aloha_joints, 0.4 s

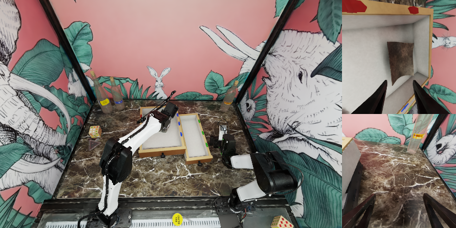R joints 3 88 20 41 13 -2, 370 -328 66, 87 -20 -45, -15 -98 13, 94. L joints -38 118 105 -49 -24 -113, 433 41 152, 58 5 -81, 80 -19 57, 52. Camera -96 69 869, 64 -10 -77, -10 -99 5
[-0.660, 2.064, 1.831, -0.853, -0.426, -1.964, 0.56, 0.046, 1.533, 0.347, 0.707, 0.220, -0.034, 1.00]

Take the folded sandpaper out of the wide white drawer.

[-0.660, 2.067, 1.791, -0.812, -0.427, -1.944, 0.54, 0.046, 1.533, 0.347, 0.707, 0.220, -0.034, 1.00]
